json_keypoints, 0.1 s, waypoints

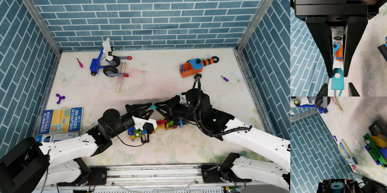R 235 -20 189, 44 79 -43, -48 -20 -85, 16. L 231 12 183, 55 -83 -12, -48 -20 -85, 28. Camera -100 31 833, 51 0 -86, -2 -100 -1
{"right": {"points": [182.6, -115.0, 240.0, 243.6, -16.4, 204.1, 226.3, -23.6, 173.2]}, "left": {"points": [165.0, 111.0, 197.7, 219.5, 7.2, 162.3, 242.9, 16.7, 203.6]}}

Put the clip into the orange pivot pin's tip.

{"right": {"points": [181.6, -114.7, 239.3, 240.1, -18.7, 196.0, 230.4, -22.7, 178.9]}, "left": {"points": [164.1, 111.5, 197.7, 218.2, 8.1, 160.5, 242.3, 17.4, 202.3]}}
